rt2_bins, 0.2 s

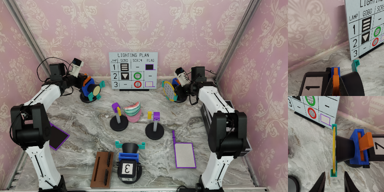R 495 -241 167, 59 33 -74, 49 -87 0, 31. L 580 282 188, 78 -41 -48, -48 -88 -3, 8. Camera -127 -39 879, 63 -1 -77, -1 -100 1

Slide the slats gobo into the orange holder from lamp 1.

0 128 128 128 128 128 128 175 128 129 123 128 128 128 255
